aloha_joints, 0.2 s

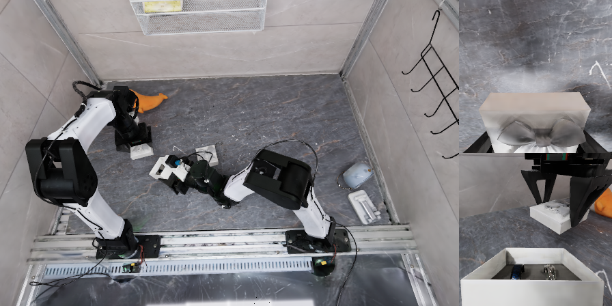R joints 65 121 52 56 -1 0, 231 183 83, 41 88 -22, 91 -42 0, 69. L joints -3 102 80 -69 2 -16, 321 284 97, -2 -4 -100, 23 -97 4, 73. Camera -122 -36 829, 49 1 -87, -3 -100 -2
[-0.045, 1.774, 1.389, -1.208, 0.042, -0.276, 0.77, 1.133, 2.109, 0.910, 0.977, -0.011, 0.001, 0.73]

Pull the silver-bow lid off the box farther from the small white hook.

[-0.056, 1.775, 1.363, -1.168, -0.009, -0.321, 0.74, 1.133, 2.109, 0.910, 0.978, -0.011, 0.001, 0.69]
